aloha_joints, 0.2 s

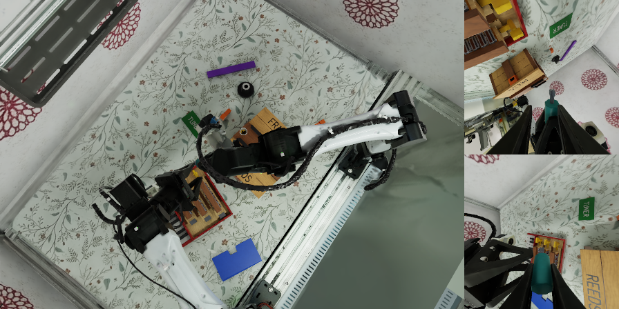R joints 49 104 92 -39 12 65, 347 42 212, 60 33 -73, -17 -84 -52, 23. L joints -14 107 90 -55 51 -75, 357 82 198, 0 -80 -60, 79 -37 49, 38. Camera 219 106 985, 11 -15 -98, -81 -59 0
[-0.240, 1.867, 1.563, -0.960, 0.893, -1.309, 0.40, 0.847, 1.817, 1.605, -0.673, 0.213, 1.139, 0.25]

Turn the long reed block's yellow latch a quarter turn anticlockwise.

[-0.252, 1.913, 1.627, -1.038, 0.860, -1.208, 0.41, 0.793, 1.853, 1.725, -0.959, 0.182, 1.295, 0.13]
